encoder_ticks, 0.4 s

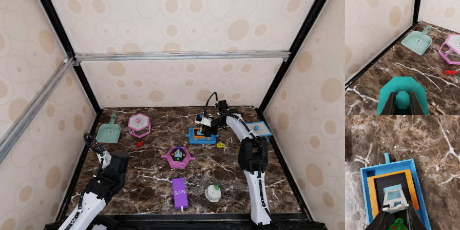R joints 10 143 129 -56 -31 -65, 535 -129 65, 19 56 -81, 97 -20 9, 25. L joints -20 49 39 -37 -47 -38, 256 342 192, 68 53 -50, 61 -80 -1, 18. Camera -109 38 907, 67 2 -74, 2 -100 -1
2157,3674,3515,1405,1697,1305,25,1823,2610,2491,1626,1513,1616,18

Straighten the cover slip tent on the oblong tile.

2160,3685,3531,1388,1709,1305,22,1823,2610,2491,1626,1513,1616,0
